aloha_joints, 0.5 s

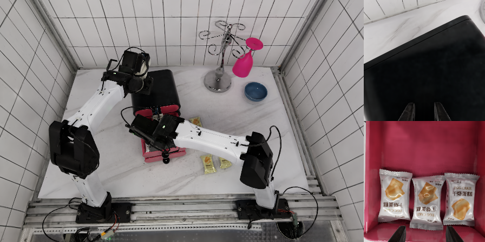R joints 65 116 106 -65 18 51, 234 80 150, 39 8 -92, 21 -98 0, 43. L joints -18 104 93 -39 -1 -1, 469 149 201, 60 -19 -78, -31 -95 0, 22. Camera -109 22 884, 50 -2 -86, -3 -100 1
[-0.320, 1.821, 1.628, -0.686, -0.010, -0.013, 0.24, 1.135, 2.029, 1.851, -1.141, 0.320, 0.894, 0.46]

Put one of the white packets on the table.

[-0.322, 1.848, 1.612, -0.706, -0.005, -0.008, 0.23, 1.122, 2.056, 1.870, -1.149, 0.313, 0.892, 0.48]
